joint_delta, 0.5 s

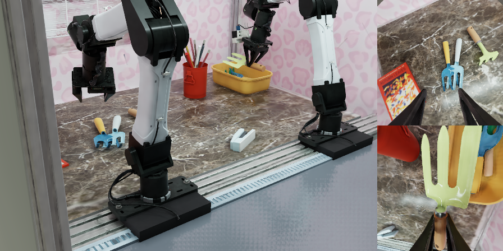R joints -11 110 96 -67 -8 -15, 398 -359 140, 18 12 -98, 9 -99 -10, 21. L joints 1 78 56 -37 9 21, 340 284 154, 52 -15 -84, -37 -93 -6, 58. Camera -725 739 562, 74 -54 -40, -59 -81 1

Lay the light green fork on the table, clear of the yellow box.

R570375282600468610479
